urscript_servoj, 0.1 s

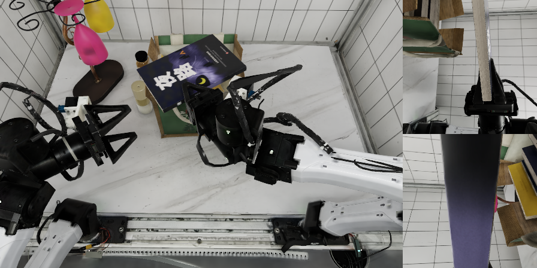R joints 68 72 53 12 35 91, 240 29 314, 84 54 -10, -5 -11 -99, 12. L joints -11 19 35 -22 43 -84, 161 153 296, 57 -81 -10, 3 -10 99, 92. Camera -118 0 752, 49 0 -87, 1 -100 0
servoj([1.1796, 1.2620, 0.9255, 0.2113, 0.6090, 1.5810]) # right
rq_move(221) # right
servoj([-0.1999, 0.3350, 0.6044, -0.3901, 0.7499, -1.4650]) # left
rq_move(0) # left

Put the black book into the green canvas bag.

servoj([1.1723, 1.4525, 1.1094, 0.2952, 0.8569, 1.5984]) # right
rq_move(255) # right
servoj([-0.1348, 0.4072, 0.6017, -0.1374, 0.8563, -1.5946]) # left
rq_move(33) # left
